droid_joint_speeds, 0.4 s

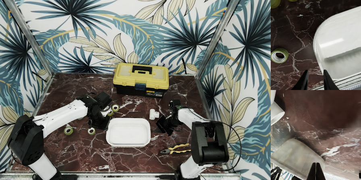R joints 2 92 50 -46 -34 46, 254 -198 50, -1 56 -83, -68 -61 -40, 0. L joints -37 97 73 -61 8 -21, 245 90 97, -2 -17 -99, -29 -94 17, 29. Camera -115 -58 883, 62 -2 -78, 0 -100 3

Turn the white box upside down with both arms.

[-0.09, -0.13, -0.22, 0.25, -0.21, -1.69, 1.00, 0.25, -0.39, -0.61, 0.74, 0.42, 1.44, 0.67]
